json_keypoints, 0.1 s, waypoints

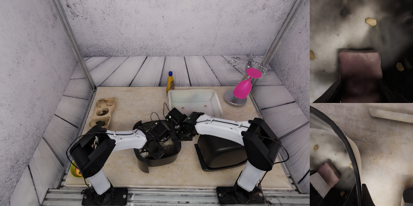R 263 -44 94, 29 12 -95, 18 -98 -7, 3. L 215 66 31, 20 -18 -96, -69 -72 -1, 53. Camera -176 53 880, 65 2 -76, 0 -100 -3
{"right": {"points": [228.2, -58.7, 207.3, 261.2, -32.5, 94.4, 265.4, -55.5, 92.7]}, "left": {"points": [191.1, 87.7, 146.6, 189.8, 40.0, 30.7, 240.0, 92.3, 31.3]}}

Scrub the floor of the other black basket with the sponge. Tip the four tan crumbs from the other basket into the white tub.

{"right": {"points": [227.5, -58.3, 208.0, 261.9, -32.4, 95.6, 265.4, -52.0, 93.9]}, "left": {"points": [219.7, 104.8, 145.0, 230.0, 81.4, 26.7, 252.0, 105.1, 28.3]}}
